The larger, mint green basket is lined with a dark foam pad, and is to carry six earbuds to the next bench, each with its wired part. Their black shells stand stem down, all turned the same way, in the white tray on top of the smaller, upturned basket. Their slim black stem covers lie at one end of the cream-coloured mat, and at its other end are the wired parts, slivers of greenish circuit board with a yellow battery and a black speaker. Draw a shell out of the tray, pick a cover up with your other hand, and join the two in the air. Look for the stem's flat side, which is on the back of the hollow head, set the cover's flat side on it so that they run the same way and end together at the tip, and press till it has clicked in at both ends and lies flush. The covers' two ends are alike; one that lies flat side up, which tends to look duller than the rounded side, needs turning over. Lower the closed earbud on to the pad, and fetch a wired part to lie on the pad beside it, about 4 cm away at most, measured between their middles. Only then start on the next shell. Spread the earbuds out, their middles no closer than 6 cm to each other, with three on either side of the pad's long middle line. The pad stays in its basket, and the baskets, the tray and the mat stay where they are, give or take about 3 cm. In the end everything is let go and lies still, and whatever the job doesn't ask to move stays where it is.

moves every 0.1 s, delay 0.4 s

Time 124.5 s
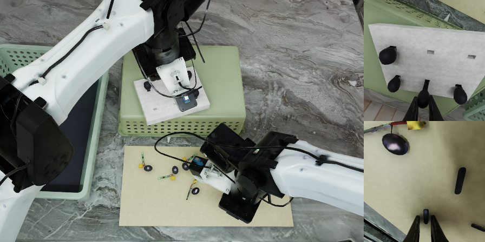C564 R538677287502600497551501586016 L501645345511598515409516462014

R495504504502500501490 L499506500
R495504503 L499504500
R496502502 L499503499
R496502501 L499503499
R496502501 L499503499
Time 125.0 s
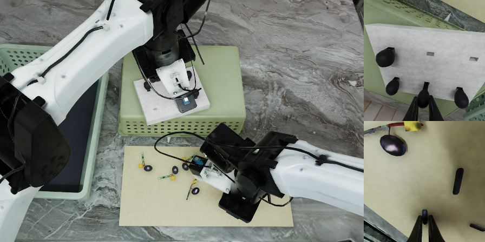C564 R538677288502600498551501586007 L501646345511598515409516462014

R496502501 L499503499
R496502501 L499502499
R496502502
R496502501
R496502501
R496502501
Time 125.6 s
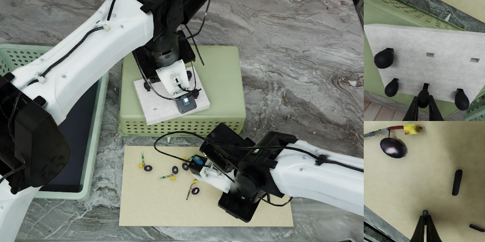C564 R538677288502600498552501586005 L501647345511598515409516462014

R496502501
R496502502
R496502501 L500498500
R496502501 L500495500
R496502501 L500491500
R496503501 L501489501
R496502502 L501489501
R496502502 L500493500
R496502501 L499502499497500503490
R496502501 L498512497495500504490
R496502501 L497516497495500504490
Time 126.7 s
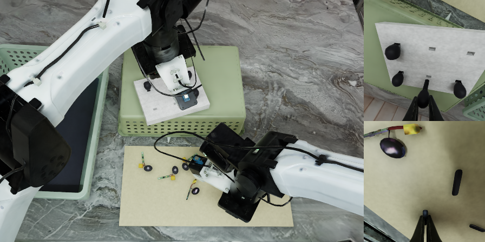C564 R538677288502600498552501585005 L501642346512598517409518462014

R496502501 L499516499496500504490
R496502501 L500514500497500503490
R496502501 L501513501497500502490
R496502502 L500511501
R496502502 L500506501
